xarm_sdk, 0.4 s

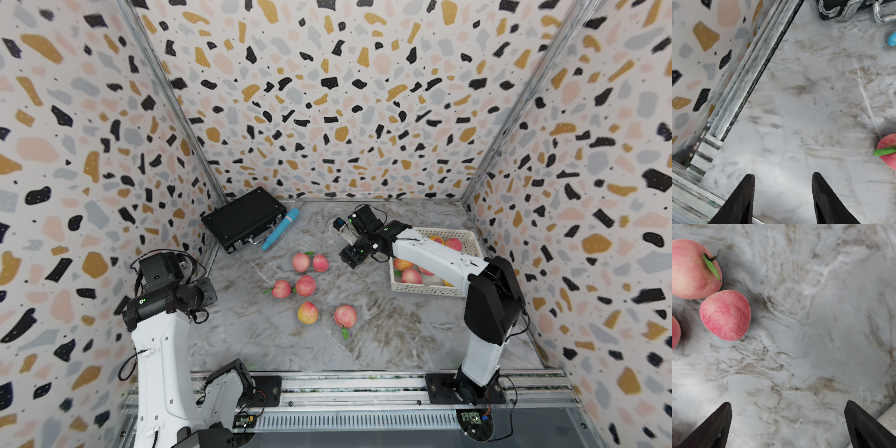R 377 -3 128, 39 31 -87, 74 -66 10, 81. L 199 421 175, 42 24 -87, 51 -86 1, 40. Camera -57 65 790, 64 -2 -77, -1 -100 2
right.set_servo_cartesian([377.3, -3.1, 128.2, 173.4, -29.0, 51.7])
right.set_gripper_position(732)
left.set_servo_cartesian([198.7, 421.3, 175.1, 179.6, -29.2, 30.5])
left.set_gripper_position(359)

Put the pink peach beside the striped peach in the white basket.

right.set_servo_cartesian([371.1, 55.0, 120.3, 172.3, -25.8, 61.9])
right.set_gripper_position(733)
left.set_servo_cartesian([198.7, 421.3, 175.3, 179.6, -29.2, 30.6])
left.set_gripper_position(361)
